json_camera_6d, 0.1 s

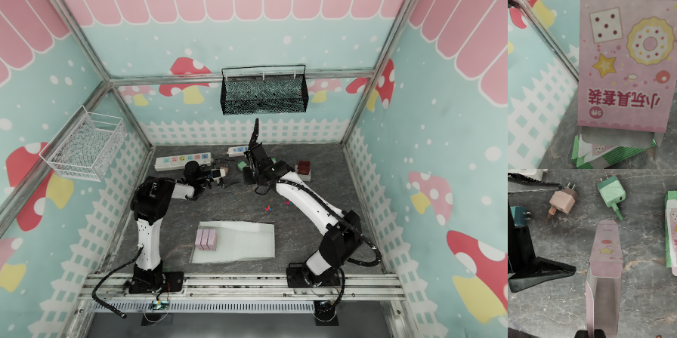R -10 22 848, -28 2 96, 95 -10 29, 3. L -90 10 969, 98 -20 9, 20 98 -3, 91. Camera 922, -2 -60 -80
{"right": {"position": [-0.010, 0.022, 0.848], "rotation": [-0.102, -0.995, -0.006, 0.953, -0.100, 0.285], "gripper": 0.003}, "left": {"position": [-0.090, 0.010, 0.969], "rotation": [0.083, -0.044, -0.996, 0.199, 0.980, -0.027], "gripper": 0.091}}

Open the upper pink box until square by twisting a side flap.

{"right": {"position": [-0.010, 0.023, 0.848], "rotation": [-0.103, -0.995, -0.004, 0.953, -0.100, 0.287], "gripper": 0.001}, "left": {"position": [-0.094, 0.023, 0.954], "rotation": [0.074, -0.038, -0.997, 0.171, 0.985, -0.025], "gripper": 0.093}}
